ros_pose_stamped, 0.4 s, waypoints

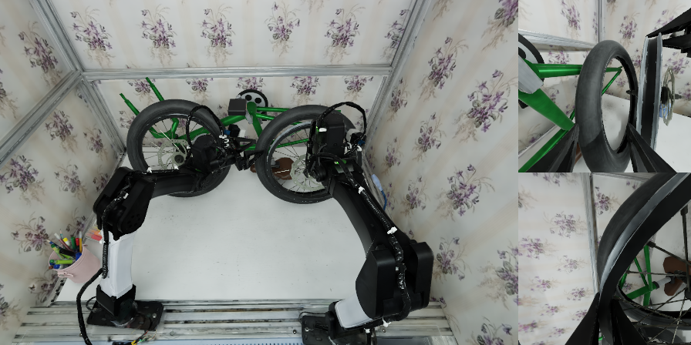R 469 -230 371, 98 -4 -21, -21 0 -98, 15. L 484 -37 254, 51 -86 1, -86 -51 5, 62. Camera -156 -99 840, 67 5 -74, 8 -100 0
right_pose: {position: {x: 0.4690, y: -0.2301, z: 0.3711}, orientation: {x: -0.541, y: 0.557, z: -0.456, w: 0.435}}
right_gripper: {position: 0.0151}
left_pose: {position: {x: 0.4842, y: -0.0372, z: 0.2544}, orientation: {x: 0.619, y: -0.335, z: 0.609, w: 0.366}}
left_gripper: {position: 0.0621}

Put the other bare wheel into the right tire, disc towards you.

right_pose: {position: {x: 0.4690, y: -0.2302, z: 0.3711}, orientation: {x: -0.540, y: 0.558, z: -0.457, w: 0.434}}
right_gripper: {position: 0.0000}
left_pose: {position: {x: 0.5006, y: -0.0257, z: 0.2388}, orientation: {x: 0.650, y: -0.308, z: 0.608, w: 0.337}}
left_gripper: {position: 0.0629}
